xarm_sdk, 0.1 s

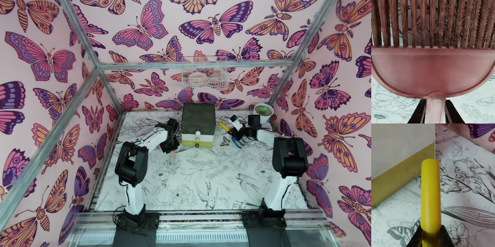R 485 -227 78, 53 53 -66, 70 -71 -1, 20. L 362 156 63, 10 -5 -99, 41 -91 9, 21. Camera -105 61 898, 63 0 -78, -1 -100 -2
right.set_servo_cartesian([484.8, -226.8, 78.2, -178.9, -48.5, 43.7])
right.set_gripper_position(186)
left.set_servo_cartesian([362.2, 155.5, 63.4, 174.7, -4.2, 24.5])
left.set_gripper_position(194)

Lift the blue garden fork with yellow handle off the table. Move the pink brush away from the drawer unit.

right.set_servo_cartesian([482.0, -221.2, 83.6, -178.8, -51.6, 50.0])
right.set_gripper_position(0)
left.set_servo_cartesian([338.7, 151.0, 80.5, 173.5, -6.6, 24.1])
left.set_gripper_position(0)
